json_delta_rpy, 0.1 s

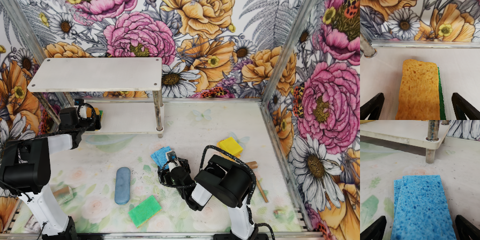R 313 -36 32, 83 40 -39, 43 -90 -1, 94. L 519 347 113, 88 1 -47, 1 -100 0, 93. Camera -139 -68 880, 64 -2 -77, -1 -100 1

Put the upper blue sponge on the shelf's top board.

{"right": {"position": {"x": 0.0, "y": 0.5, "z": 0.7}}, "left": {"position": {"x": -0.3, "y": 0.1, "z": 0.2}, "grip": 1.00}}
